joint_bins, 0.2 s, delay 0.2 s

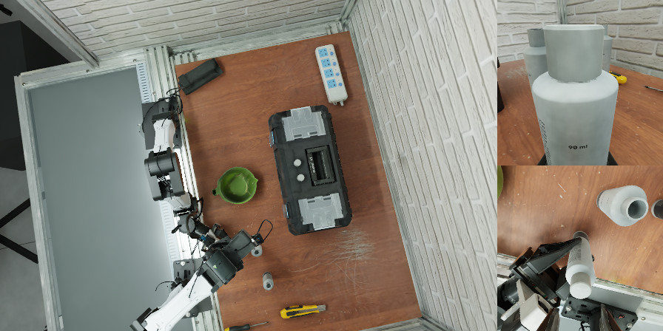R joints 36 77 80 -89 1 15, 179 -179 203, 5 2 -100, 35 -94 -1, 33. L joints -84 135 57 77 -49 1, 177 -178 72, 82 -57 -2, -57 -82 -2, 34. Camera 260 -65 1332, 1 13 -99, 99 -12 -1

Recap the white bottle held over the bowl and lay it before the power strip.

128 127 131 129 128 127 90 122 114 118 123 119 128 0
